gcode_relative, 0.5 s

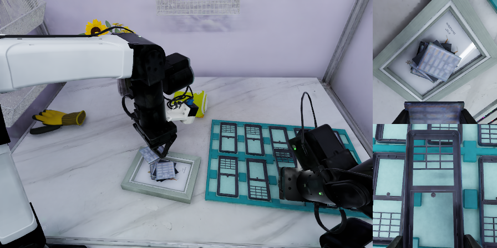R 172 -262 69, 56 -1 -83, -5 -100 -1, 53. L 232 67 126, 0 0 -100, -80 -60 0, 47. Camera -148 -32 558, 73 5 -68, 5 -100 -2

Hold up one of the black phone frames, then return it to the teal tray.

T1 G91 G1 X-13.3 Y61.1 Z8.3 A0.2 B0.3 C12.8 S40.1
T2 G91 G1 X-0.7 Y-7.2 Z0.1 A0.5 B0.4 C14.2 S43.2
